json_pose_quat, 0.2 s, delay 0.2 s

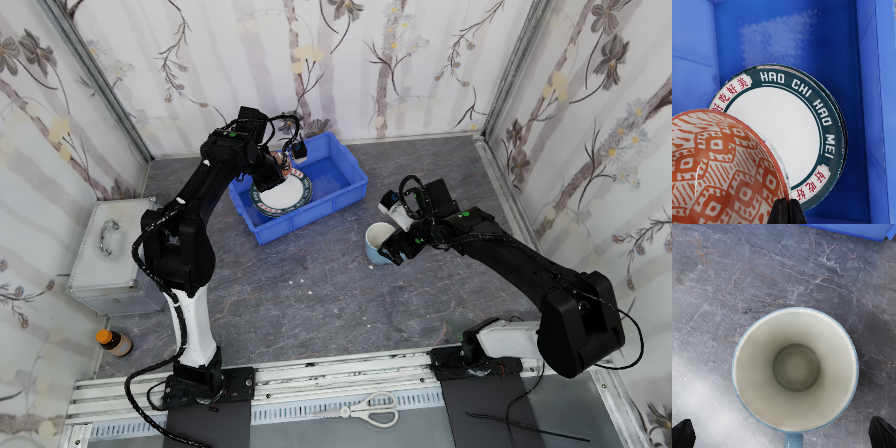R 271 -151 136, 38 44 -82, 67 -74 -9, 94. L 465 128 178, 37 -28 -88, -91 -31 -28, 3. Camera -187 17 913, 56 -3 -83, -9 -100 -2
{"right": {"position": [0.271, -0.151, 0.136], "rotation": [0.148, -0.895, -0.328, -0.265], "gripper": 0.094}, "left": {"position": [0.465, 0.128, 0.178], "rotation": [0.000, -0.774, 0.586, -0.241], "gripper": 0.003}}

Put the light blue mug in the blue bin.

{"right": {"position": [0.265, -0.168, 0.137], "rotation": [0.122, -0.881, -0.336, -0.308], "gripper": 0.095}, "left": {"position": [0.475, 0.126, 0.185], "rotation": [0.017, -0.771, 0.583, -0.256], "gripper": 0.000}}
